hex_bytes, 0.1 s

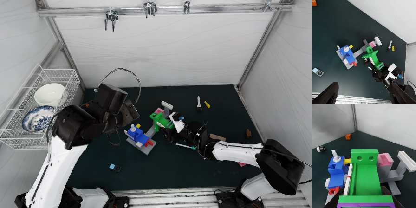R 54 707 447, -71 28 65, 68 5 73, 51. L -115 481 348, 17 73 66, 84 -45 29, 81. Camera 875, 0 77 64, 100 1 0

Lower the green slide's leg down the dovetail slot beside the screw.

81D7CE84A82D8077E39367E179286F8438778A0161
